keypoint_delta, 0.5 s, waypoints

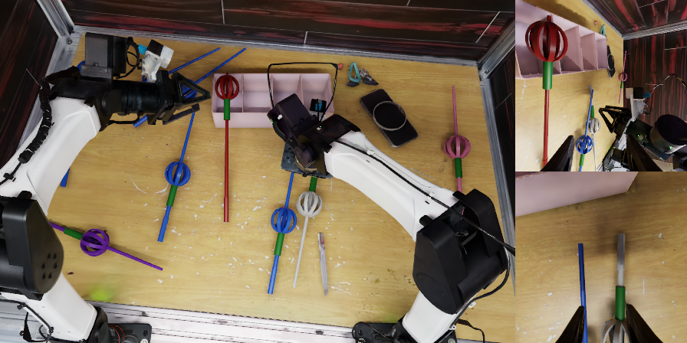R 119 753 356, 9 93 35, 98 -2 -21, 39. L -104 636 428, 84 47 27, 51 -86 -6, 49. Camera 846, 2 92 40, 100 -2 0

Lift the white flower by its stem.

R534502512494502496502504491 L500500500502496500497504501
